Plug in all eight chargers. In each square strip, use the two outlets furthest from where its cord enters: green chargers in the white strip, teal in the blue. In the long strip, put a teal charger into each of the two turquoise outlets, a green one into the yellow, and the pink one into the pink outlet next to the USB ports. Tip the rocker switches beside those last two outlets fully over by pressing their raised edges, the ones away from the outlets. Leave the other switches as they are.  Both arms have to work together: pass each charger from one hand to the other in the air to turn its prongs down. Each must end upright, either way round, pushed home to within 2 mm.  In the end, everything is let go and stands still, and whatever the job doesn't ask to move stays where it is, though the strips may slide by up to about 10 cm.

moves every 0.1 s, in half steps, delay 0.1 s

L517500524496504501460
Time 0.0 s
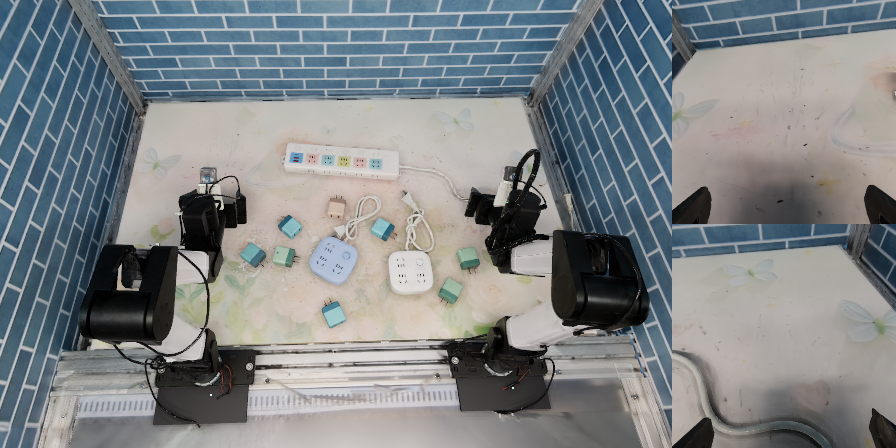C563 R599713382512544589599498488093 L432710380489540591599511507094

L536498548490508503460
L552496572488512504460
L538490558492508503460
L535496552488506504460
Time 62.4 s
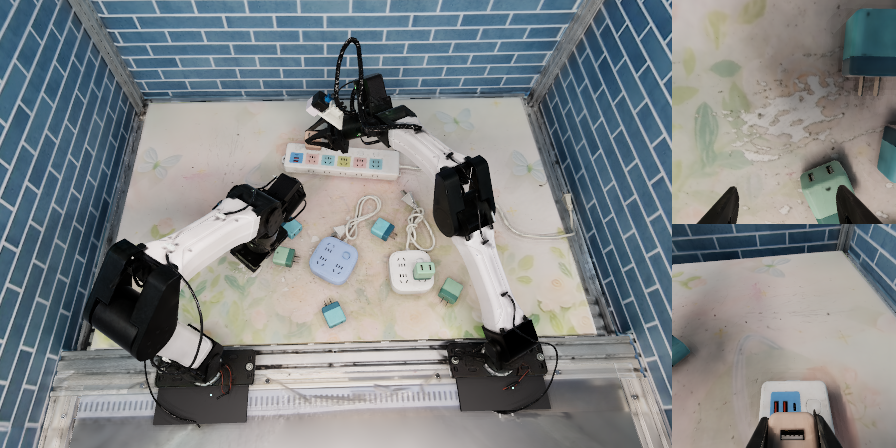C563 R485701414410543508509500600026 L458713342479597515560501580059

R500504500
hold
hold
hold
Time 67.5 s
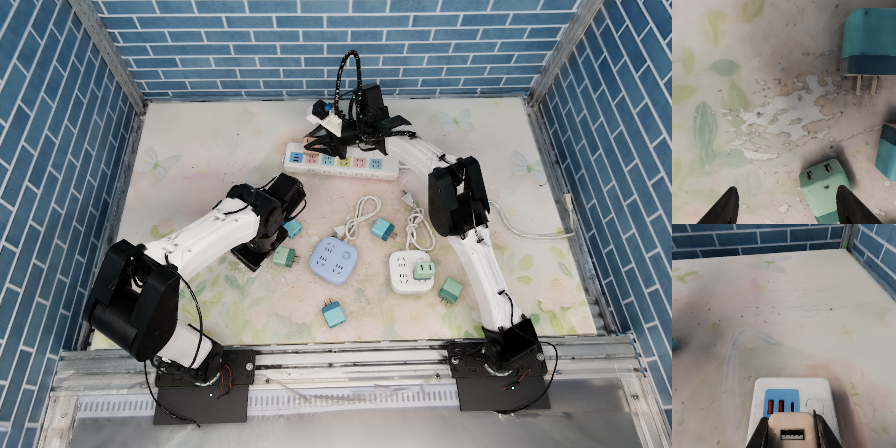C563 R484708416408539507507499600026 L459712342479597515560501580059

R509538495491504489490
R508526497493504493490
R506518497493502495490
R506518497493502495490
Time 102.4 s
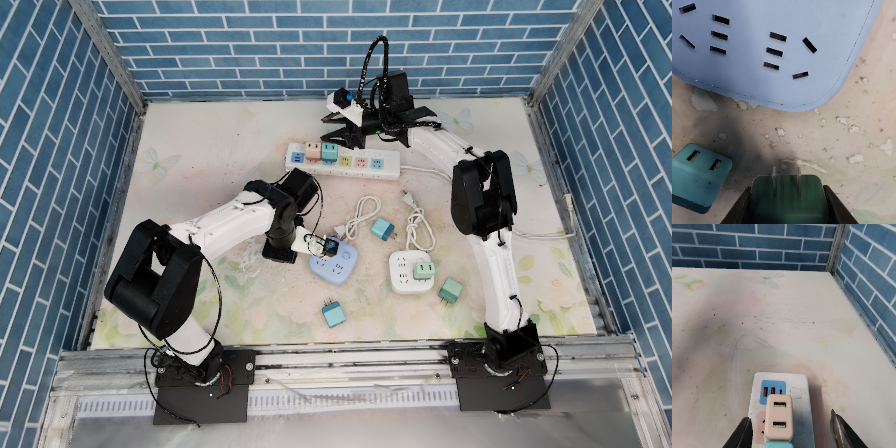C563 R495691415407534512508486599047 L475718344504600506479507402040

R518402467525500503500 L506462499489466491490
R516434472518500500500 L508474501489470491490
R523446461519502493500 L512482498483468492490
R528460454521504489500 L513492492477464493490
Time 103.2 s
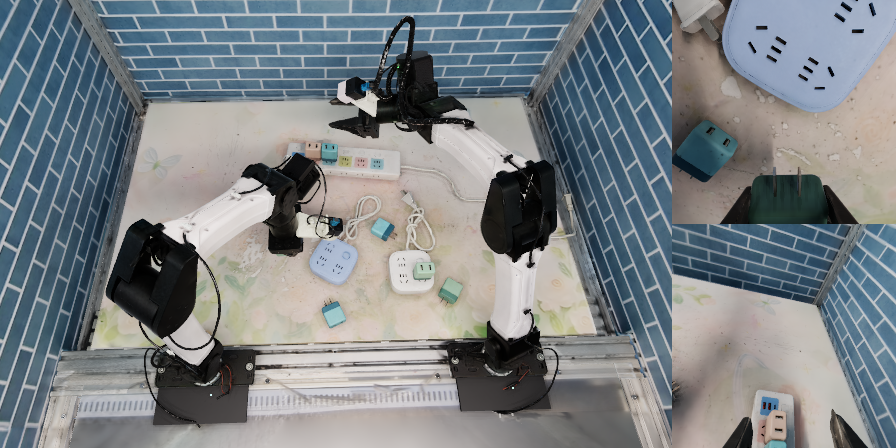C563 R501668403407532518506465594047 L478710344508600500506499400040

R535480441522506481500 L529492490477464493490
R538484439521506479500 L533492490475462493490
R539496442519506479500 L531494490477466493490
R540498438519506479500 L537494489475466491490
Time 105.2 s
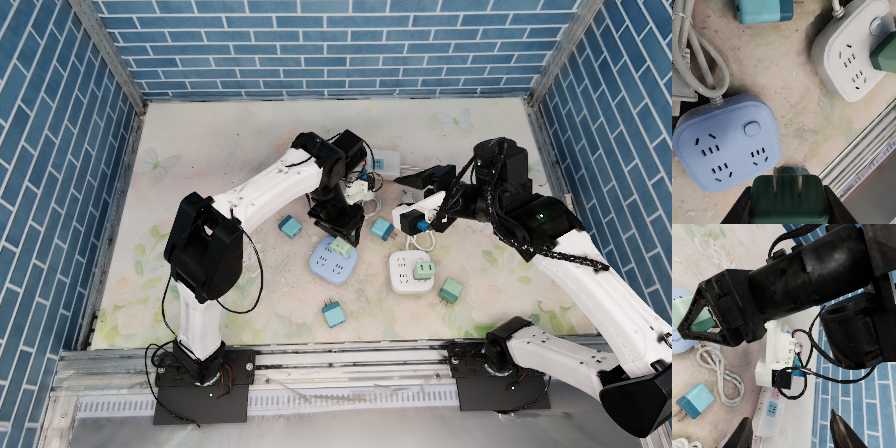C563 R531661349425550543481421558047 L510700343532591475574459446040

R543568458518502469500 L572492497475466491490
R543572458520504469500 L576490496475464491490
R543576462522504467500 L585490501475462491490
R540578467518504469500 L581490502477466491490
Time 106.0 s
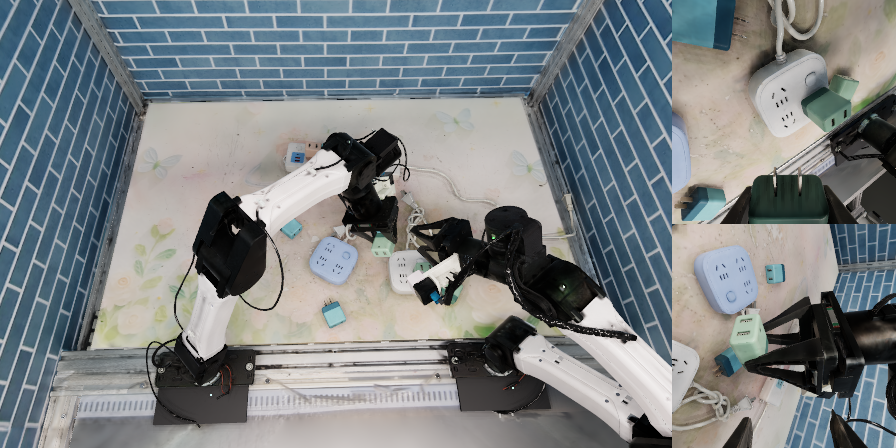C563 R540675332434553553462416538047 L529696341543585471584450480040

R522548501511508478500 L545500504487484494490
R519540504510508483500 L539502505489488493490
R515536504508508485500 L535502506491492493490
R513538504506506485500 L533504506493494493490
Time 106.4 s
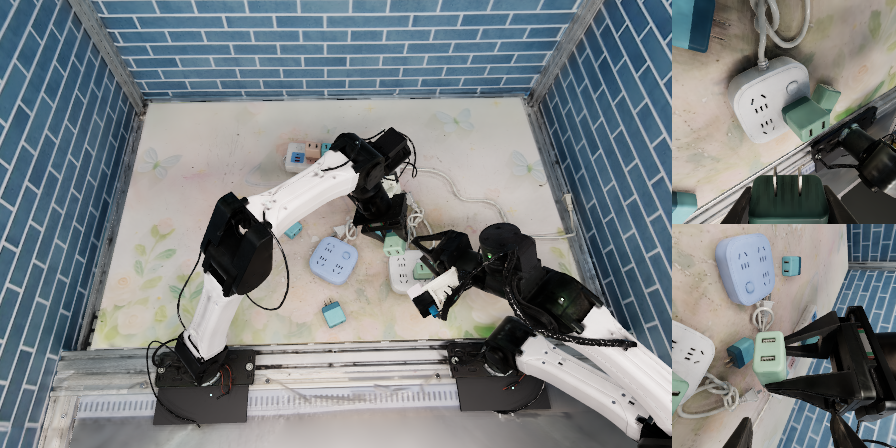C563 R542680330438555556456417533047 L534695341546584471585449489040

R511536505506506487500 L533504506493494493490
R511534505506506487500 L533504504493496495490
R508532503507506489500 L533504504493496495490
R509522507507506491500 L527506503495498495490
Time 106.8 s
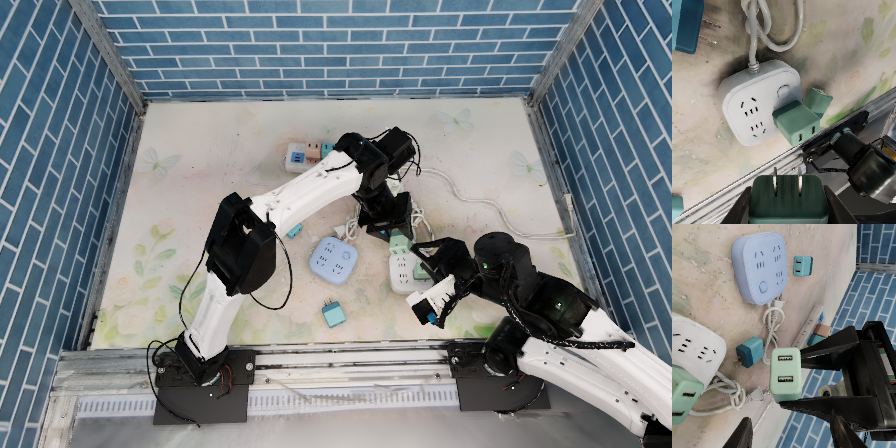C563 R542684328440557556452418531047 L537695342548583472585448493040

R509518511505508493500 L518508500495498495490
R508512513503508494500 L514508502495500495490
R506512511503506496500 L512510502495500495490
R505512509501506496500 L512510500495502495490
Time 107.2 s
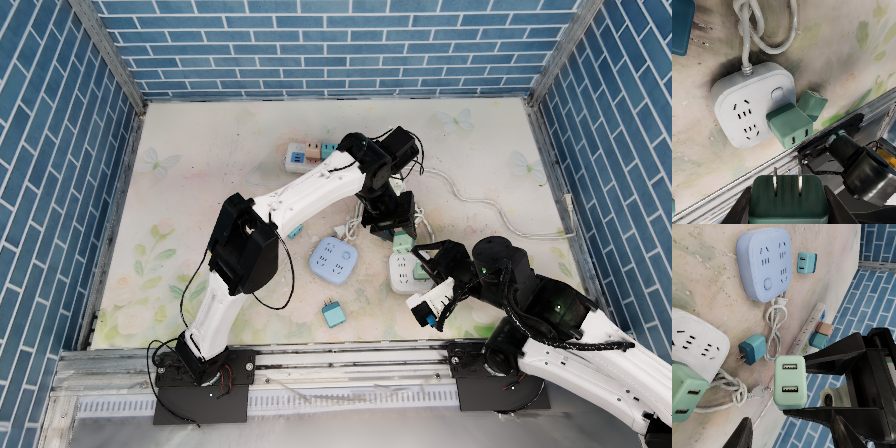C563 R543685328441557558450418530047 L538694342548583472585448495040

R503514510501506496500 L512510502497502494490
R503510508 L510510503
R501508506 L506512501
R501502506 L502508502
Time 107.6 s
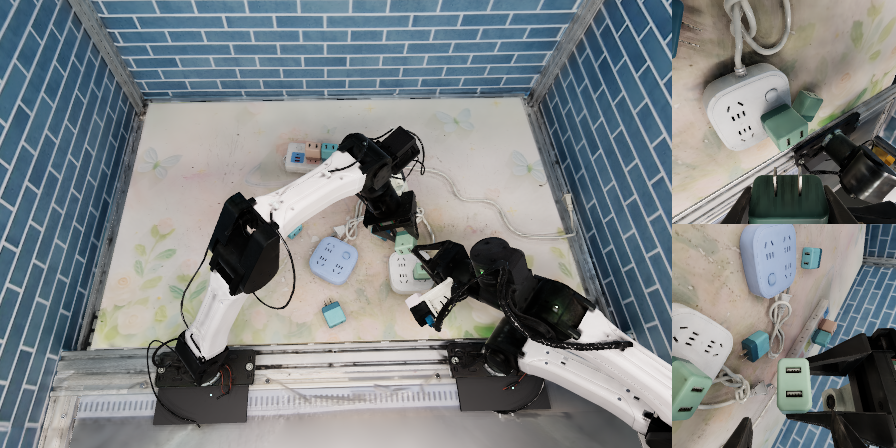C563 R543686329443557559449419530047 L539695342550581471584446495040

L500506500
L498504500
L498504498
L498502498
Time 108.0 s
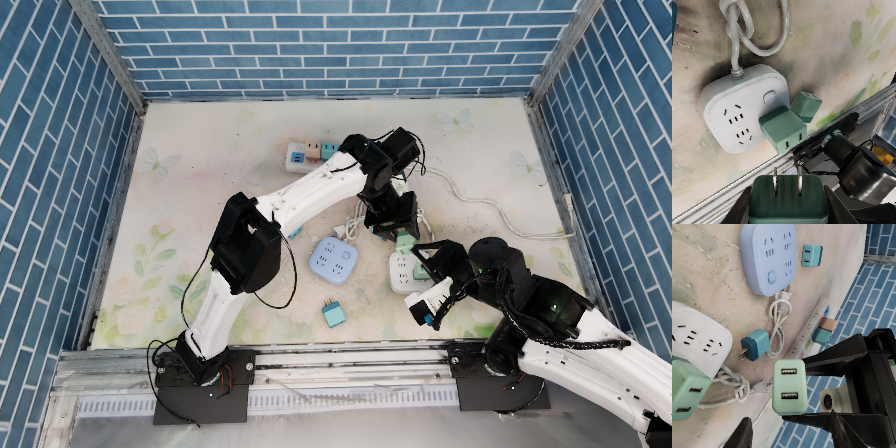C563 R543687329444557560449419530047 L540695342551581471584446495040

L498502498
hold
hold
R493510509
R489518522
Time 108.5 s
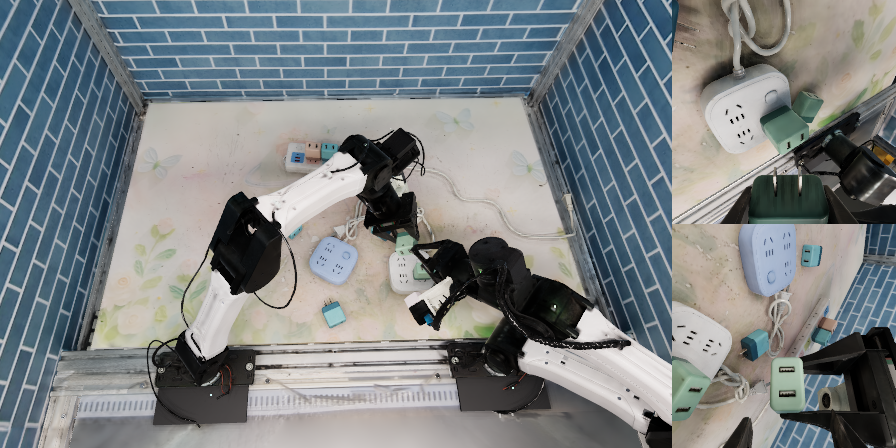C563 R543687330444557560450419530047 L540696342550581470584446495040

R484524528
R479520527502500500500
R478506517504496503500
R480498515507496505500
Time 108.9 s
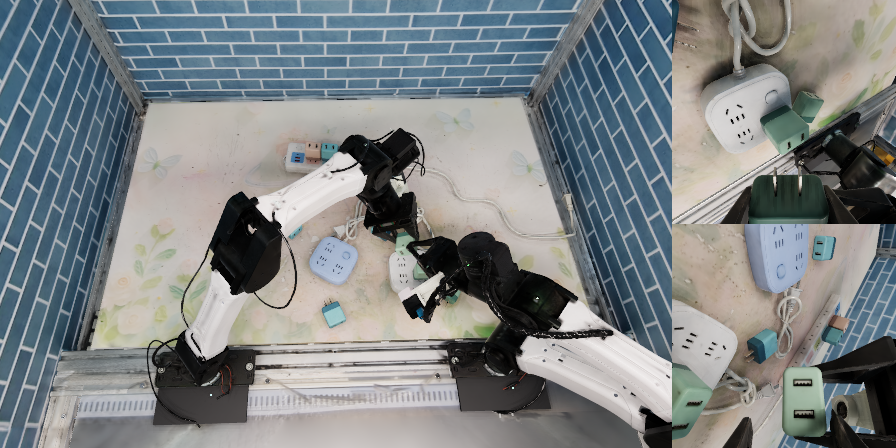C563 R542692333447560560448421533047 L540696342550581470584446495040

R482498514507496505500
R483500512504496503500
R483504510
R485502510
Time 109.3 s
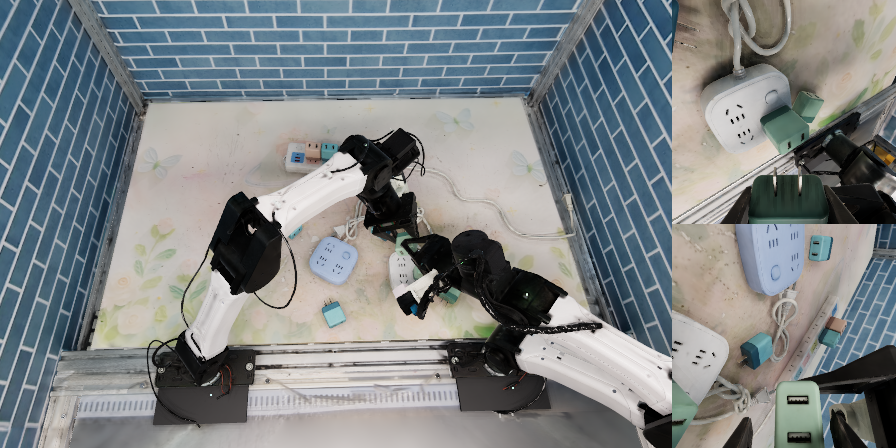C563 R540693336446558560449420532047 L540696342550581470584446495040

R485502510
R487500508
R489500508
R491500505
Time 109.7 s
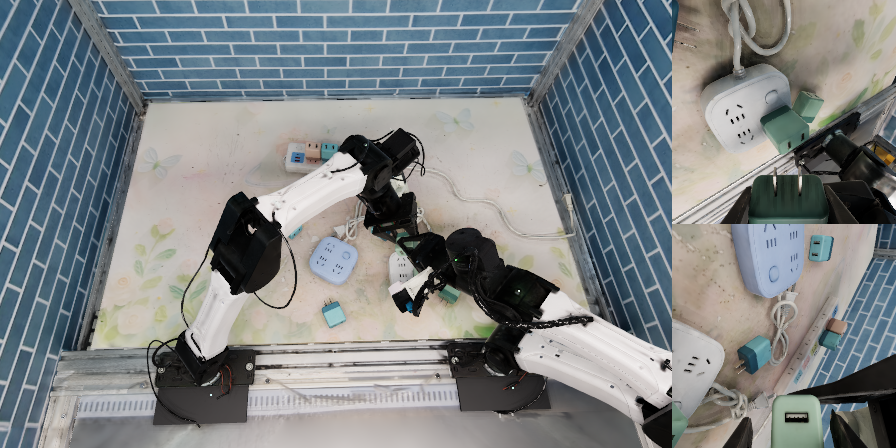C563 R538694337446558560449420531047 L540696342550581470584446495040

R492498503
R496496503
R498494502
R498494502
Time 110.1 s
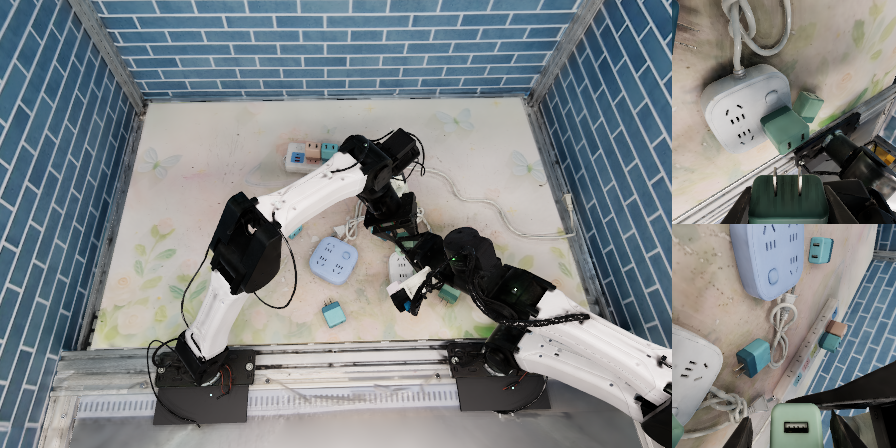C563 R537695337445558560449420531047 L540696342550581470584446495040

R498494502
R498496502
R498496502
hold
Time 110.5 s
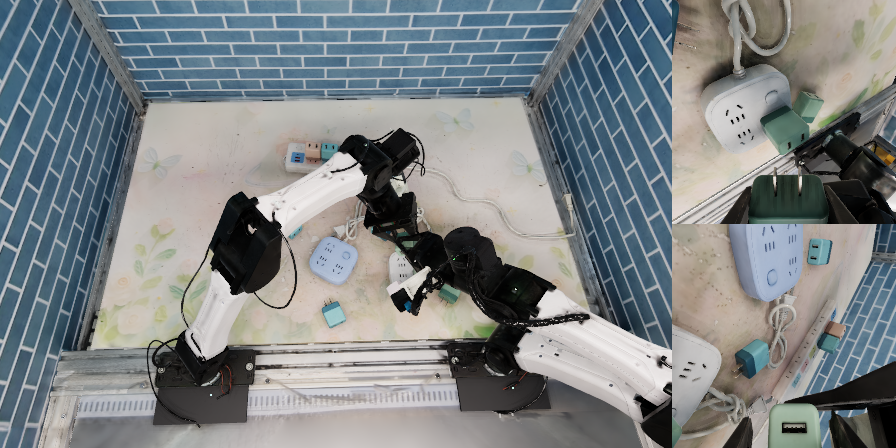C563 R537694337445558560449420530047 L540696342550581470584446495040

hold
R500498502500500500460
R500498502500500500460
R500498500500500500474
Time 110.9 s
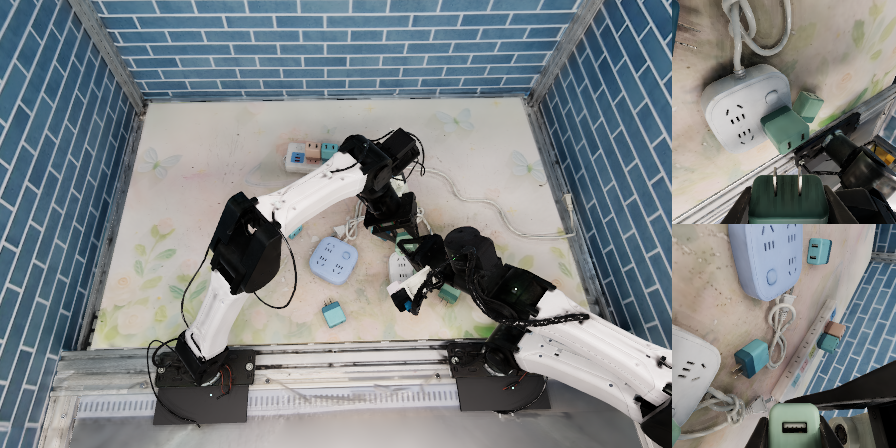C563 R537694338445558560449420530027 L540696342550581470584446495040

R500496500500500502476
R500496500500500502476
R500498500500500500476
L500500500500500500521
L500500500500500500521
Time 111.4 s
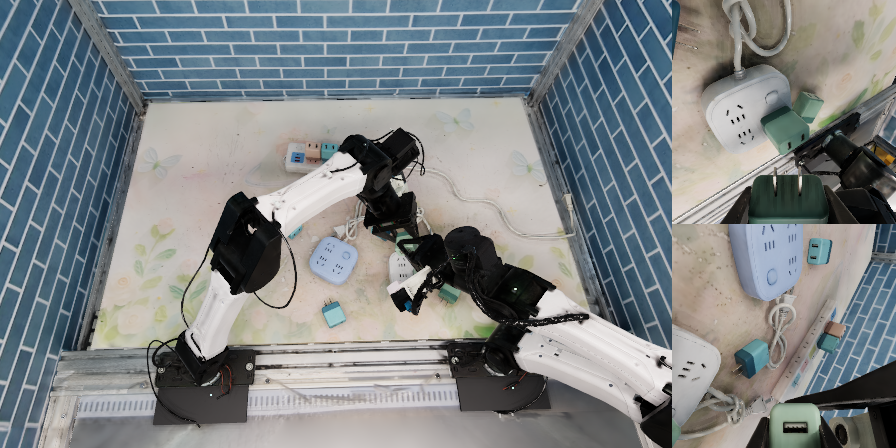C563 R537695338444558560449420530026 L540696342550581470584446495040

L500500500500500500519
hold
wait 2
R495496491 L483476510
R492496483 L467454523500498502500
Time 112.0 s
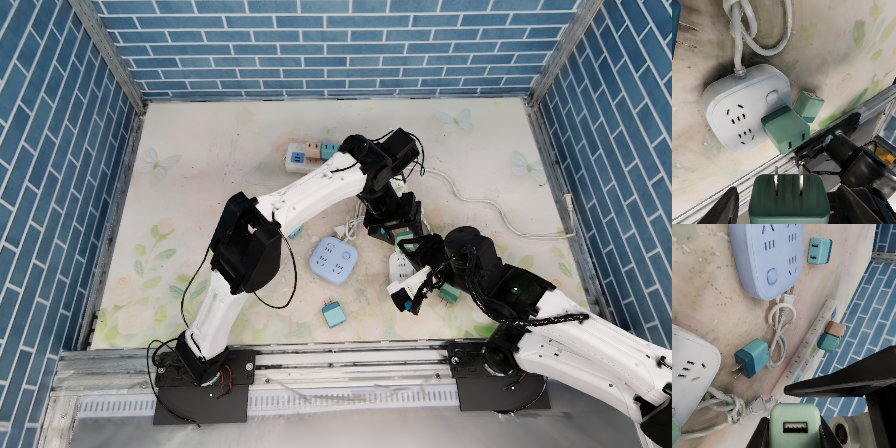C563 R537695338445558560449420530026 L539696342550581470584446495059

R494496485 L468452520
R494500503490504503490 L452458531502492502500
R497500521485508506490 L431482529499488508500
R495498521485508506490 L434486523499488510500
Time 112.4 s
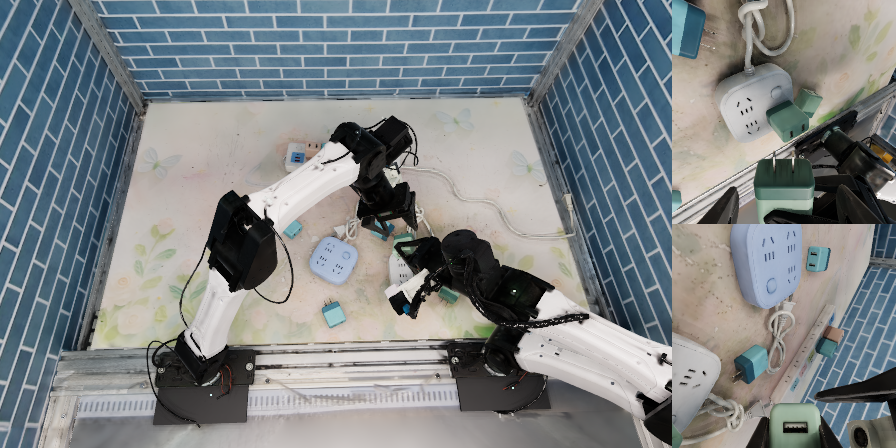C563 R536694337444558559449420531026 L535691345549582471585447497059

R486494528483506510490 L427490526504484512500
R480492533482504514490 L425496526506482513500
R477484543480506519490 L415508529506478517500
R476480533486502518490 L435504531508482513500
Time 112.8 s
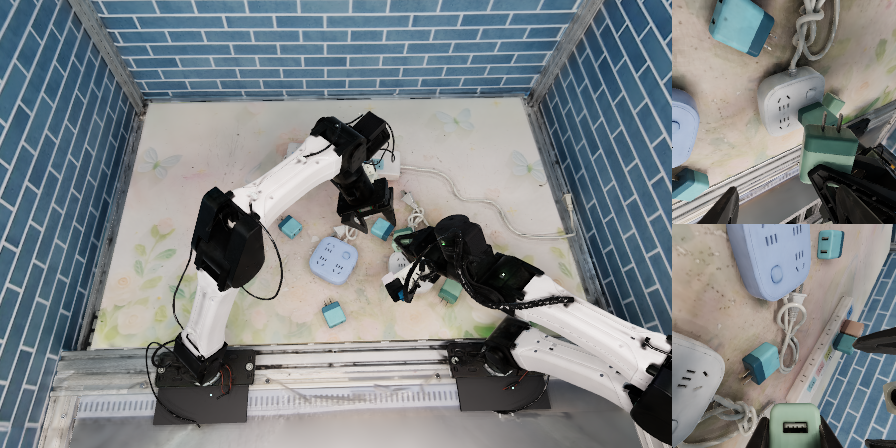C563 R536698342448564556451424542026 L524692348545585472589454504059

R472480532484500520490 L436506535508478513500
R472484534481502521490 L432510535508476515500
R471486544476504519490 L418514537508470517500
R476486529482502516490 L440504534510476513500
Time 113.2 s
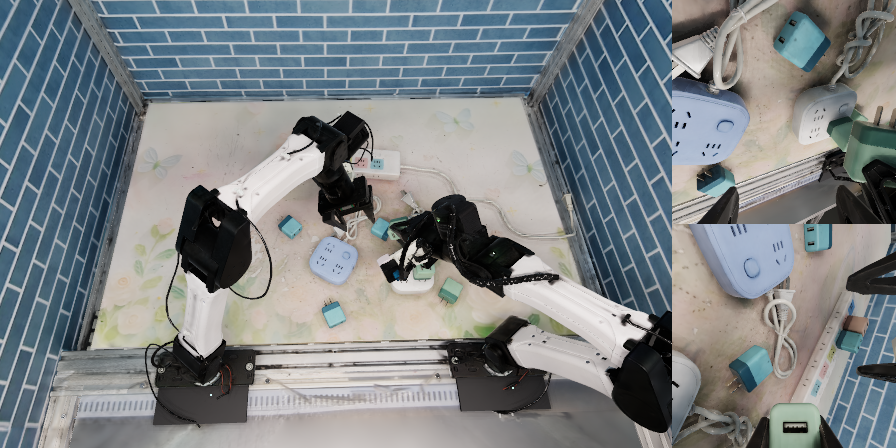C563 R534697349446566552457425551026 L513696351540588477591461512059

R474486532482502518490 L440504534510474515500
R473488538478502519490 L436508537510472517500
R472490546474504519490 L428514534509470519500
R469490555471506522490 L417516541509464521500
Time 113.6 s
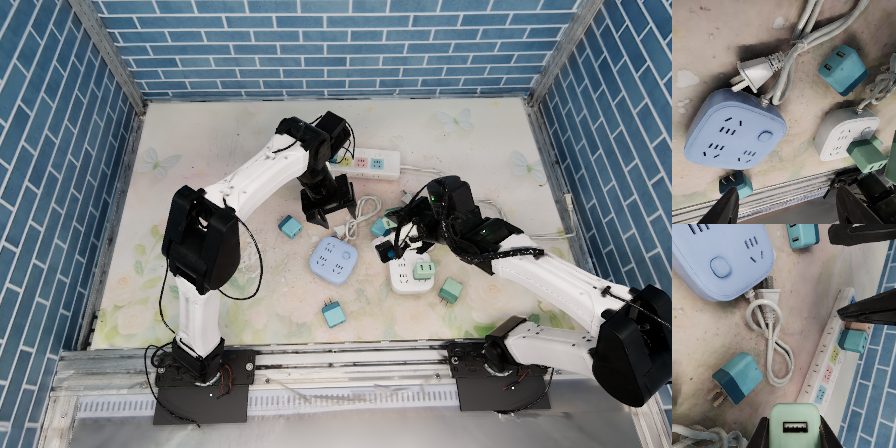C563 R531697356444568547464428559026 L503699354535592482592469522059

R467492555467506525490 L415518543511462525500
R469494544468504520490 L430512535511466521500
R468498549464506521490 L430514533511464523500
R466500551459506524490 L428516536511460525500
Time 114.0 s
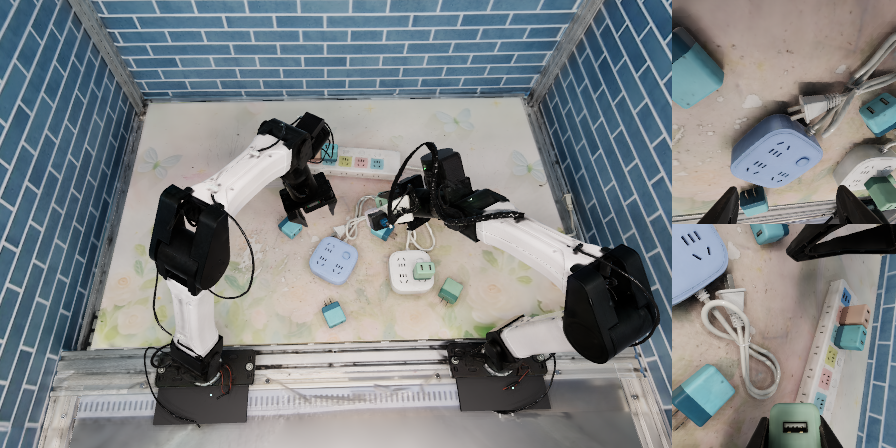C563 R528696367440568542473433569026 L492704359527596488591478536059

R475504538464506519490 L439510530511466521500
R475508540460506519490 L441510530511464523500
R473508540454506520490 L441512530511460525500
R474506536458506520490 L449508525511466521500
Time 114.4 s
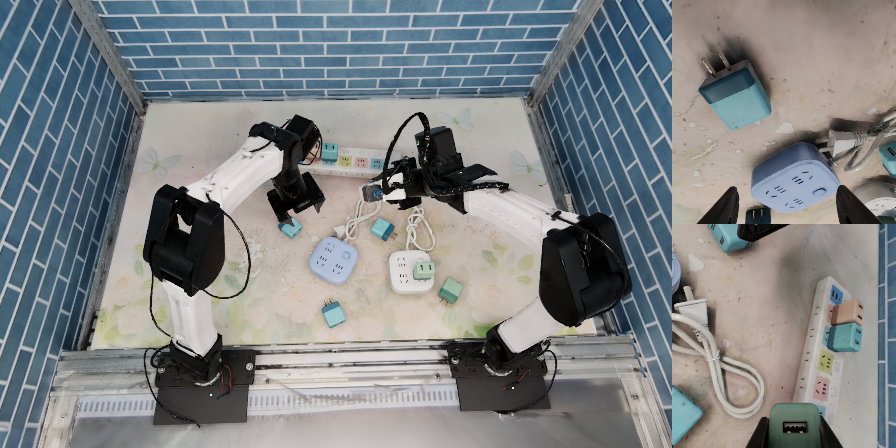C563 R524696378436568536482441579026 L484707361518598494587487548059

R475510540456508520490 L447510525511462523500
R475512538450506521490 L447510523513460524500
R474510532456504518490 L456506520513464522500
R476512535454506518490 L462504517513464522500
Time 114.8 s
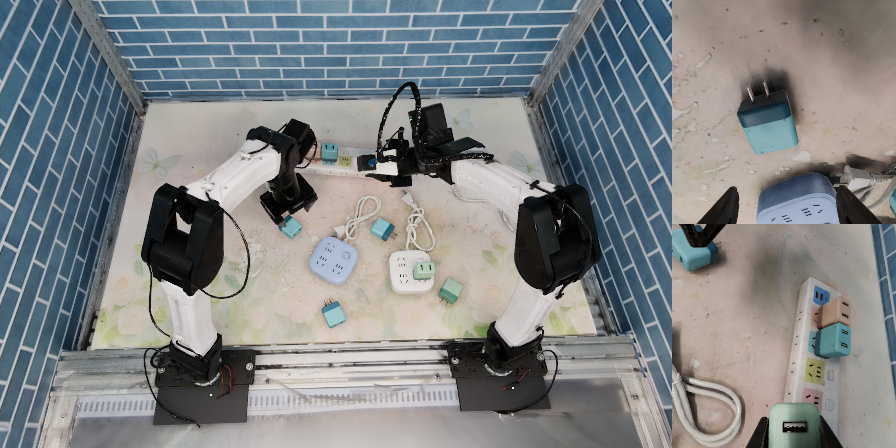C563 R520696390432566530492452587026 L478711363508600498579495560059

R476514533450506521490 L468504516513464522500
R470510546447508523490 L476504513513468521500
R472514548445508523490 L479502513511472519500
R475516538444508521490 L487500508508480513500
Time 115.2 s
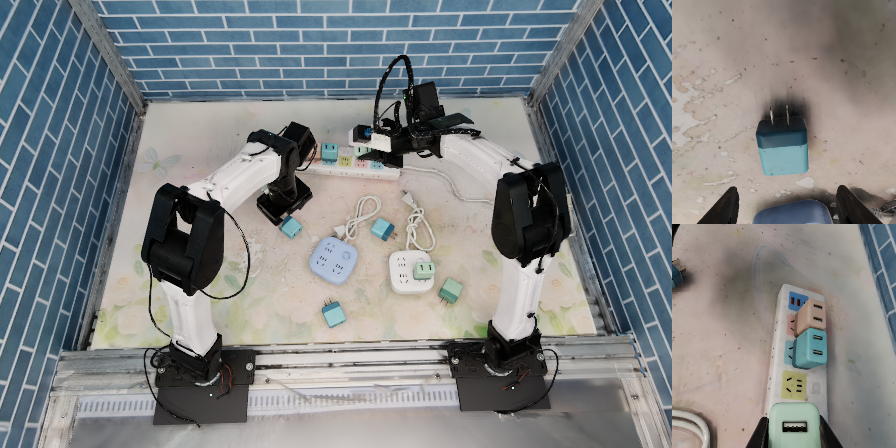C563 R517696402427564524500466594026 L474713365500600502570499571059

R476516529444506519490 L489500508507486509500
R481516507453504514490 L489500508505490507500
R484516500457502514490 L491500505505492507500
R486518498457502514490 L490498503503494508500
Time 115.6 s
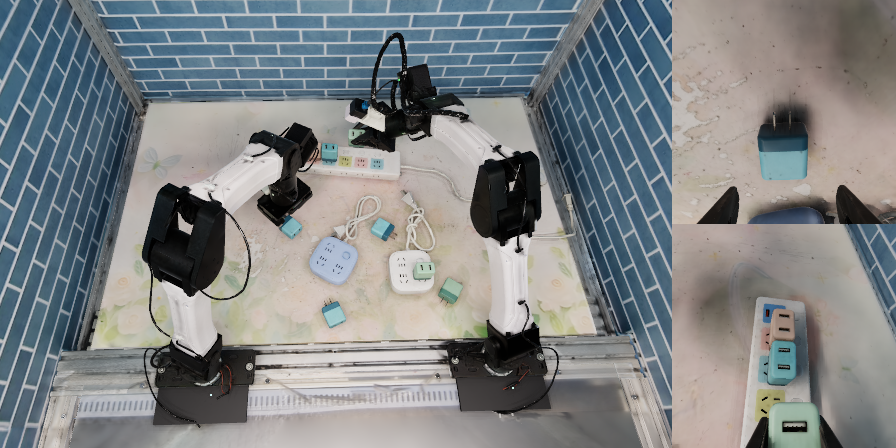C563 R513697411423561518507481598026 L474713365497600504567499574059

R486514500465502511490 L490498503503494506500
R489526495469500508490 L492498503503496506500
R490534485471500506490 L496500501
R488534487475498507490
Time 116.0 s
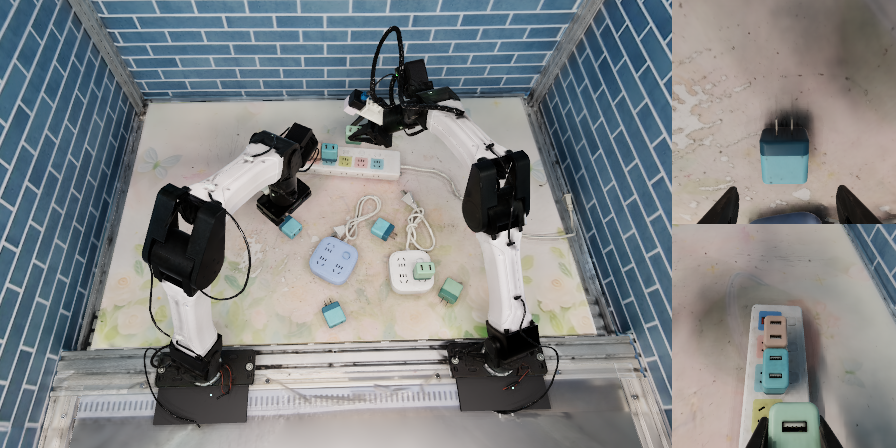C563 R512697415421559514510489599026 L473713366495600505565499576059

R490530485476498505490
R490526483480498505490
R487524481482496504490
R485526480484496504490
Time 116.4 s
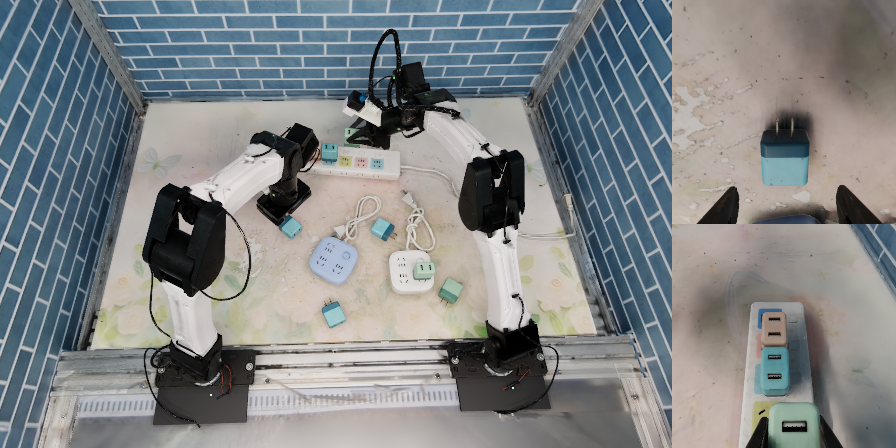C563 R511700415420559513511494599026 L472713366494600506565500576059

R483530480484496504490
R485532480486496504490
R487530481486496504490
R489532479484496504490
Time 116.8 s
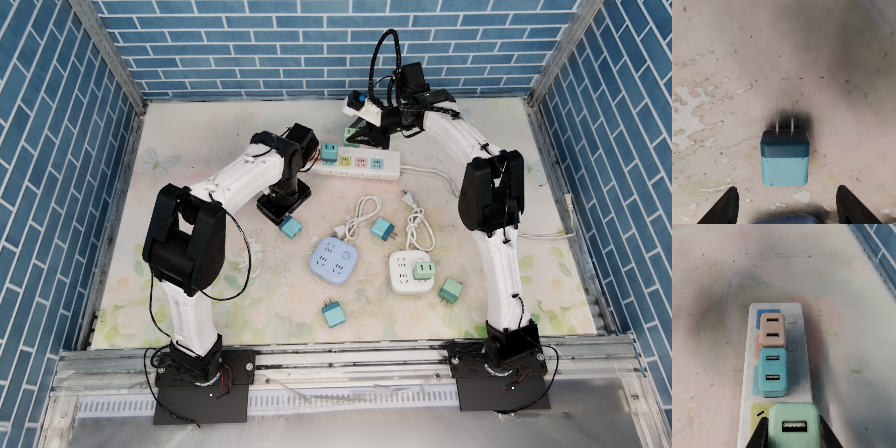C563 R511701416420559513511494599026 L472713366494600506565500576059

R489528479484496504490
R489528477484496504490
R491528477484496502490
R491528477484496502490
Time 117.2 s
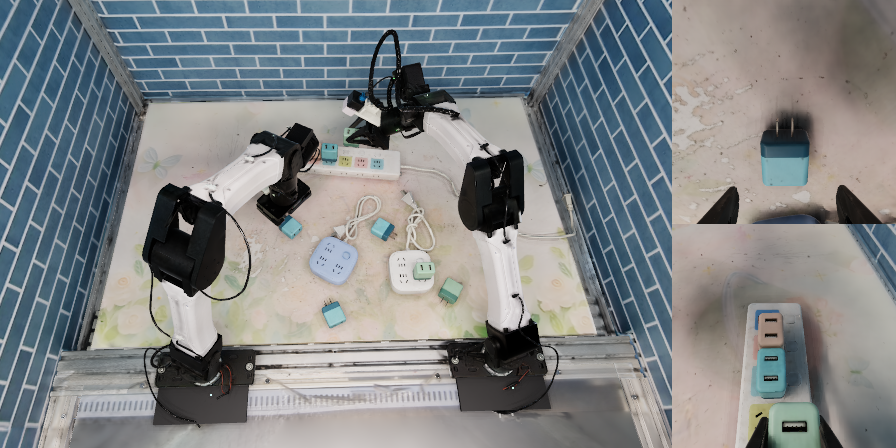C563 R511701416420558513512494599026 L472713366494600506565500576059

R491524479486496502490
R493520481488496502490
R494514485492496501490
R495506491
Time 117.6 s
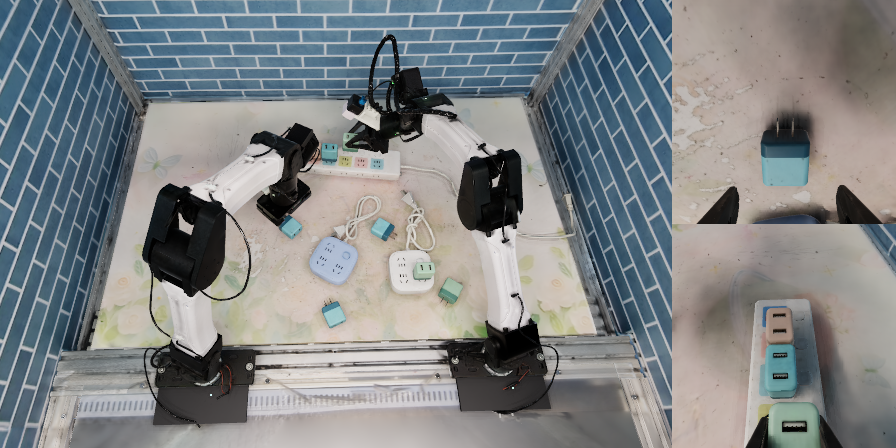C563 R510704414419558509511499599026 L472713366494600506565500576059

R495500495
hold
hold
hold
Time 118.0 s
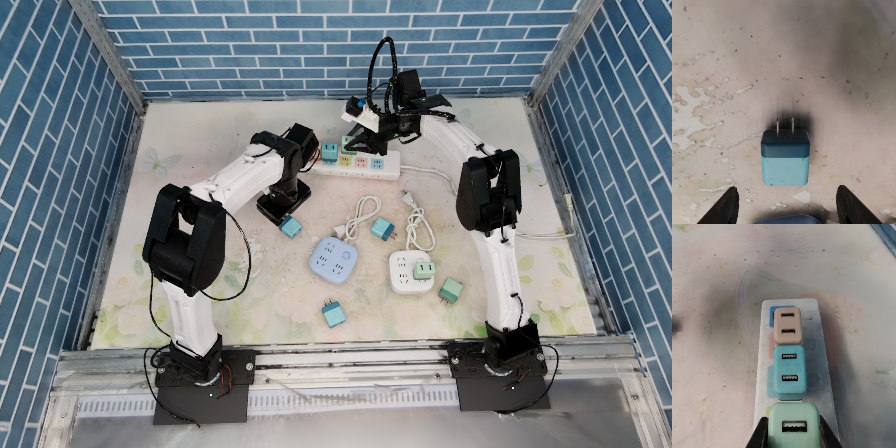C563 R510705413419558507509501600026 L472713366493600506565500576059

hold
hold
R502498502
R502498502
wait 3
R496504503 L496520503
R492508501 L493538505
R492508501 L495536507
R490512501 L498538512
R490512501504500499490 L502538518
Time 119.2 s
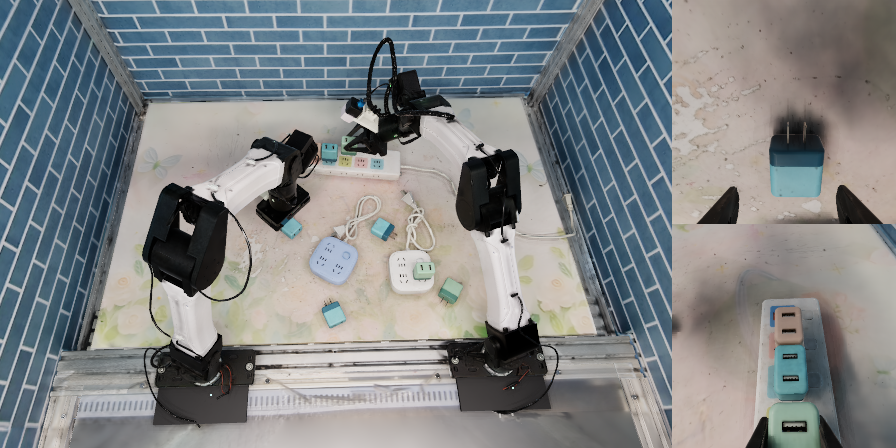C563 R509705413419558507509501600026 L472716364493600504565501576059

R490512503 L500540516
R492512503 L500540514
R493506505 L498536514
R493504505 L498534514
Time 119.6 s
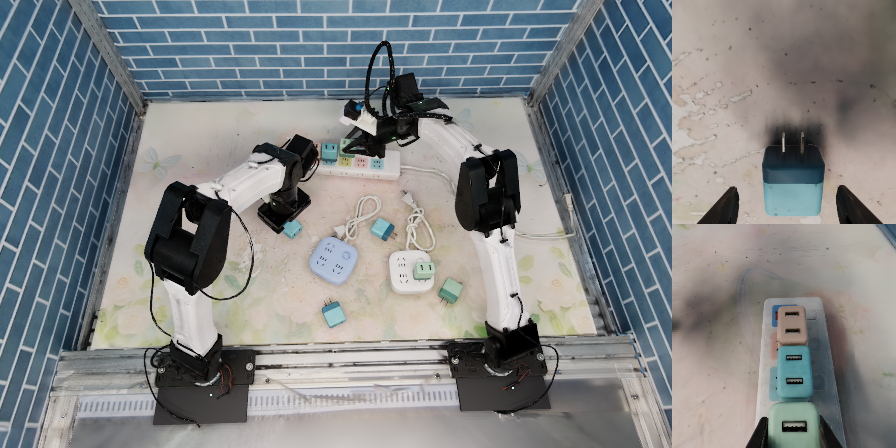C563 R508707412419558507509500600026 L472720365493600505565500576059

R495504505 L496532515
R495504505 L496528513
R497504504 L496528513
R497504504 L496526513
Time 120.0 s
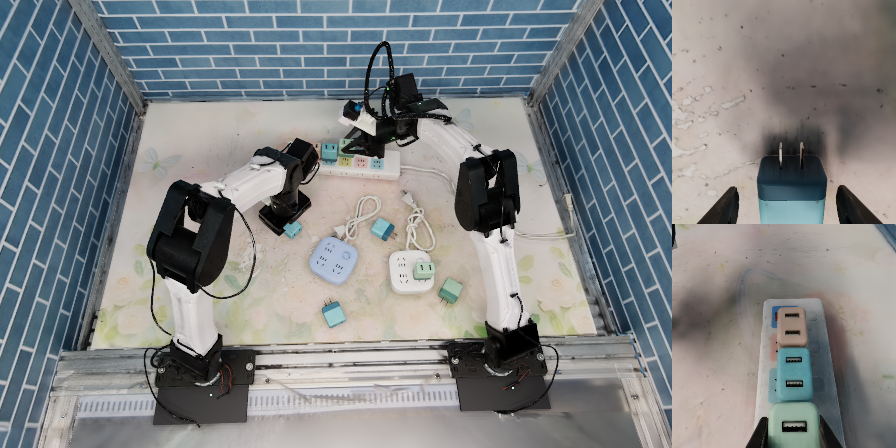C563 R508707412418557507508500600026 L472723365494600506565500576059

R497504504 L495524511
R499506504 L493520509
R501506504 L493516509
R503504504 L493514509
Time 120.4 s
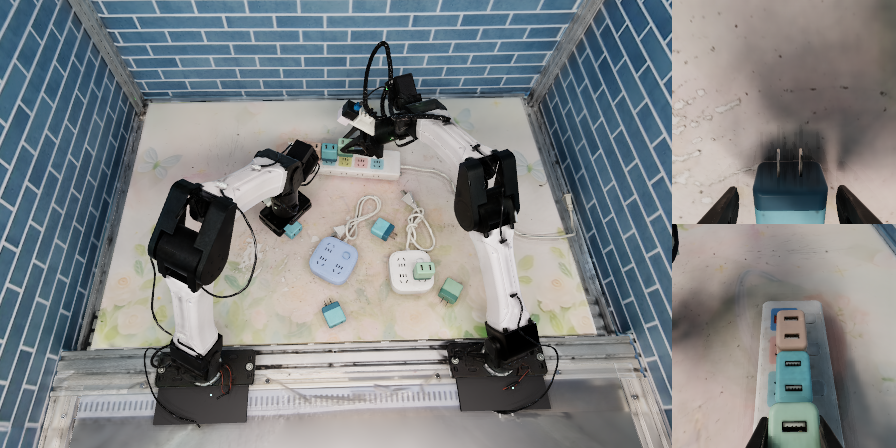C563 R507707413418557508509499600026 L472724365494600506565499576059

R502504502 L495514509
R502504500 L495514509
L495512507
L497508504
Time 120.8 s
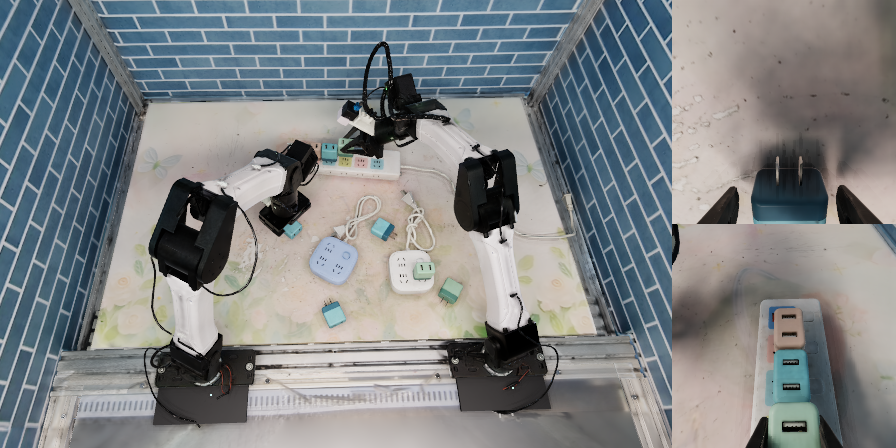C563 R507707413419558508509499600026 L472726366494600506565500576059

hold
hold
hold
hold
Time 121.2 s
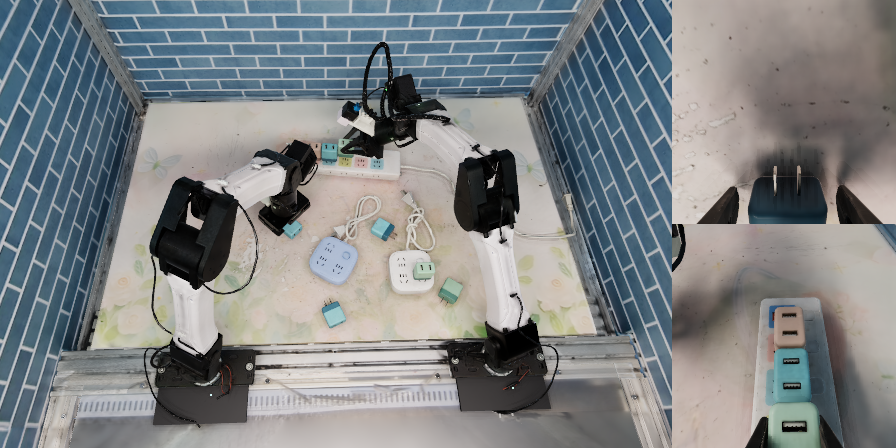C563 R507708413419558508509499600026 L471726367494600506565499576059

hold
R500504500
R500512500498498500490
R500520500496498501490
R500524500496498499490
R500514500
R500510500496500501490
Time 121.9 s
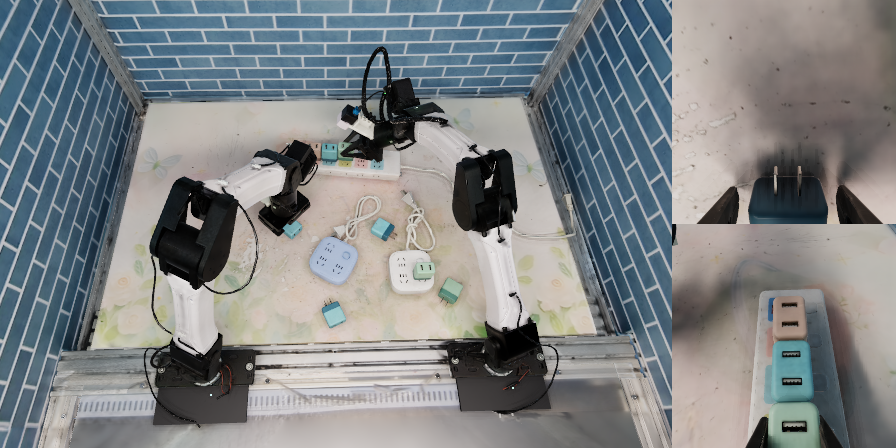C563 R507711413419559507509501600026 L471726367494600506565500576059

R500510498
R502516498494500499490
R503522496
R505526495496500497490
R507528493495500495490
R507528493493500495490
R507528493493502495490
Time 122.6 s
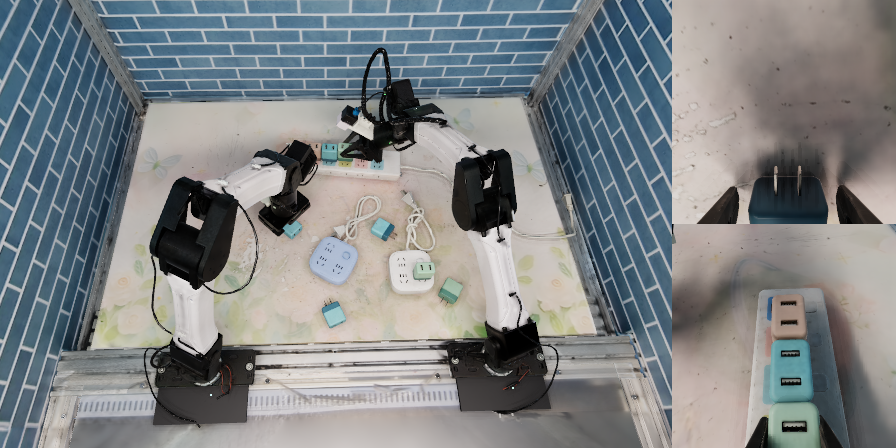C563 R507712413419558507509501600026 L471726367494600506565500576059

R507528493493502495490
R507528493493502495490
R507528493493502495490
R507528493493502493490
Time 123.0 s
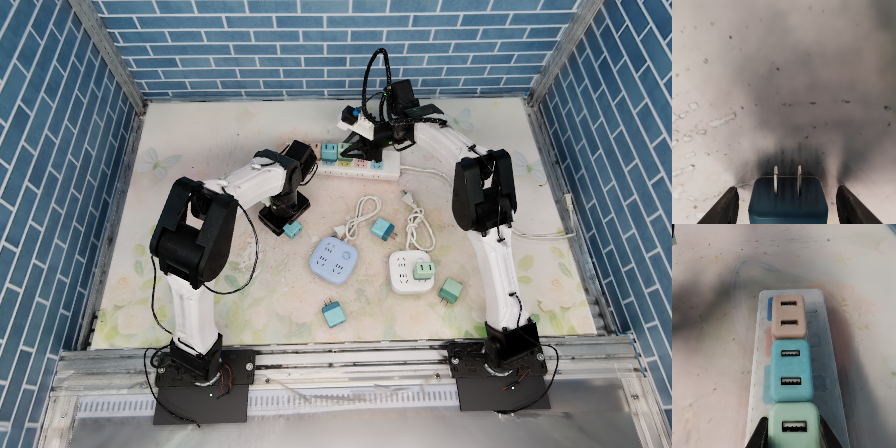C563 R507712413419558507509501600026 L471726367494600506565500576059

R507526493493502493490
R507526493493502493490
R507526493493502493490
R507526493493502493490
R507524493493500495490
R505522493495500495490
R505522493495502495490
R505522493495502495490
R505522493495502495490
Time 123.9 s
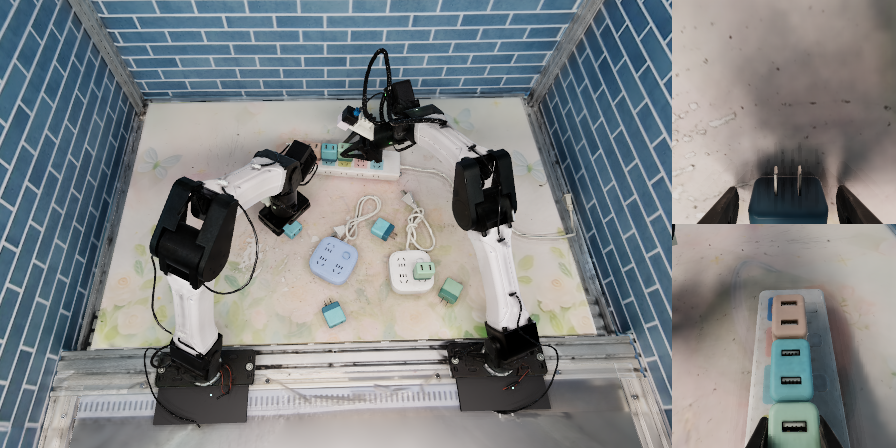C563 R507712413418557507509501600026 L471726367494600506565500576059

R505520495493502495490
R505520495493502495490
R505520495493502495490
R505520495493500495490
R505520495493500495490
R505520495493502495490
R513548488486504488490
R518576482480504483490
R525602473473506477490
R532628466466508470490
R532626466468508472490
R532624466468508472490
R532618466468508472490
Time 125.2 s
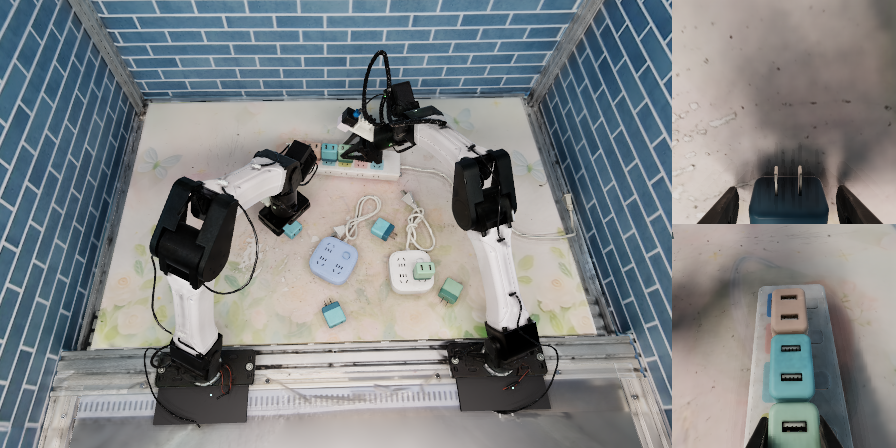C563 R507713413419558507509501600026 L471726366494600506565500576059

R530612466468508474490
R530612466468508474490
R530612466468508474490
R530612466468508474490
R530614466468508474490
R521580477477506481490
R512548486486504488490
R505522495493502495490
R498498502502500500490
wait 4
R493470507507498505490 L500500500500500500460
R487442510516496512490 L500498500500500500460
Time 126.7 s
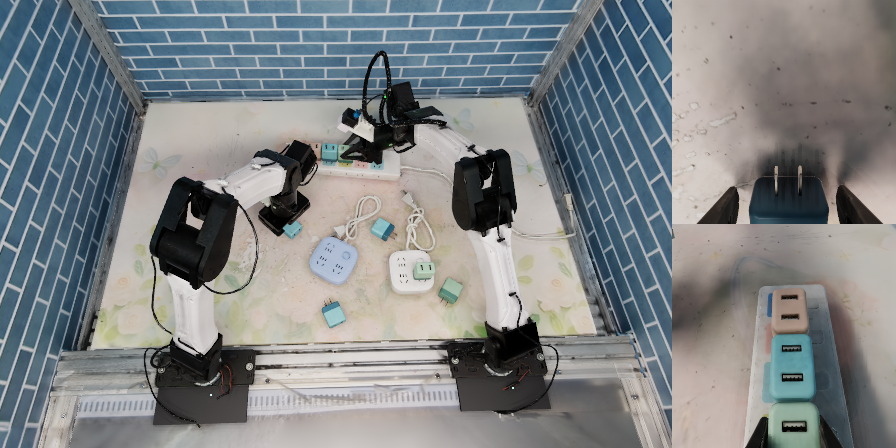C563 R507713413419558507509501600026 L471726366494600506565500576050

R482418514520494517490 L500500500500500500460
R484378514529494518522 L503476504506500497462
R483338512535494522522 L503454506509500495462
R483340512535494522520 L503454506509500495462
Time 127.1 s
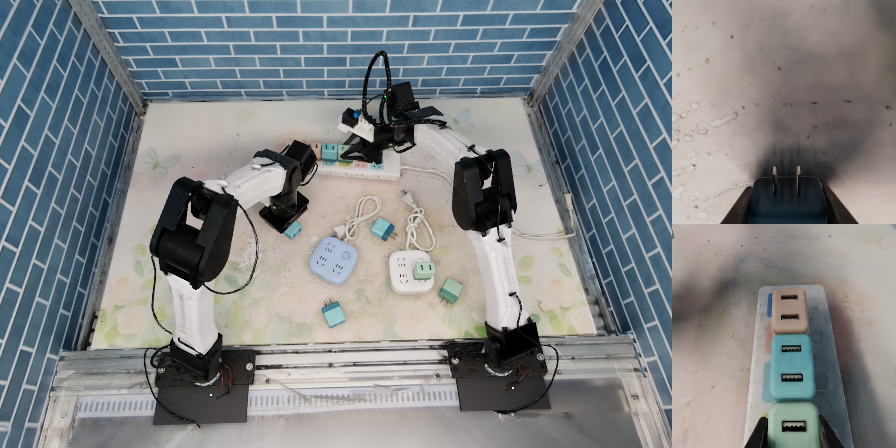C563 R507713413419558507509501600037 L471726366494600506565500576040

R483342512535494522500 L503456506509500495490
R483352510533494522500 L505464507509500495490
R487330506537494521500 L513452504511502491490
R487338506535494522500 L513454504509502491490
